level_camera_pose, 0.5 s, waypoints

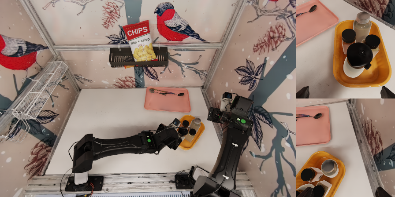R 363 593 392, 15 73 67, 98 0 -22, 74. L 133 701 338, 53 60 60, 73 4 -68, 86. Camera 883, -1 76 65, 100 1 0
R591648348515573567598500478074 L533675334553560560573504432086

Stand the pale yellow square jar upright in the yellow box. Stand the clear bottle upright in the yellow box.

R590648348516573567598499478075 L520665333560561551565500424088
